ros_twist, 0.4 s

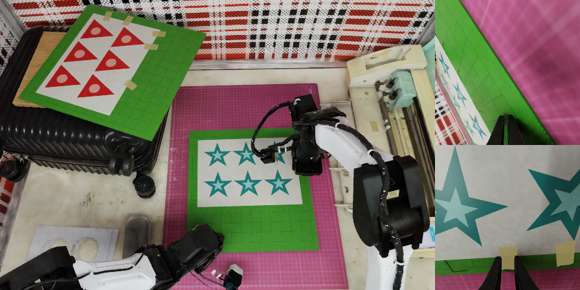R 396 -201 19, 1 0 -100, 100 -2 1, 17. L 206 19 18, 47 -47 -75, -53 53 -66, 3. Camera 9 -13 902, 46 4 -89, 1 -100 -4

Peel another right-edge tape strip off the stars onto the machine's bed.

right_twist: {linear: {x: 0.007, y: 0.004, z: 0.047}, angular: {x: 0.31, y: -0.02, z: 0.01}}
right_gripper: {position: 0.002}
left_twist: {linear: {x: -0.001, y: 0.000, z: 0.000}, angular: {x: 0.00, y: 0.00, z: 0.00}}
left_gripper: {position: 0.003}
